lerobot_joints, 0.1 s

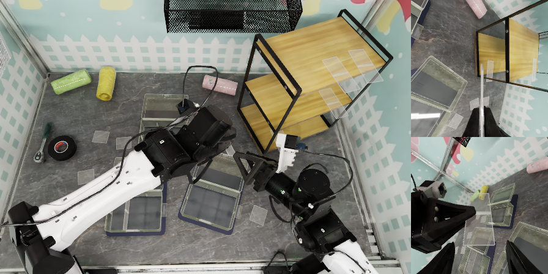R joints 23 46 28 7 -18 47, 269 -131 249, 73 66 -18, 32 -57 -75, 60. L joints -54 103 101 -43 -10 -76, 321 -72 254, 56 -43 -71, 26 -72 65, 6. Camera -5 -3 863, 47 -5 -88, -2 -100 4
{"right_j1.pos": 23.0, "right_j2.pos": 46.0, "right_j3.pos": 28.1, "right_j4.pos": 7.1, "right_j5.pos": -18.1, "right_j6.pos": 46.8, "right_grip.pos": 65, "left_j1.pos": -54.0, "left_j2.pos": 103.4, "left_j3.pos": 101.0, "left_j4.pos": -43.1, "left_j5.pos": -10.1, "left_j6.pos": -76.4, "left_grip.pos": 7}

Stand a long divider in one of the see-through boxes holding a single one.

{"right_j1.pos": 13.2, "right_j2.pos": 41.9, "right_j3.pos": 32.8, "right_j4.pos": -6.8, "right_j5.pos": -27.4, "right_j6.pos": 38.5, "right_grip.pos": 66, "left_j1.pos": -54.3, "left_j2.pos": 103.0, "left_j3.pos": 100.7, "left_j4.pos": -44.7, "left_j5.pos": -9.8, "left_j6.pos": -75.7, "left_grip.pos": 0}
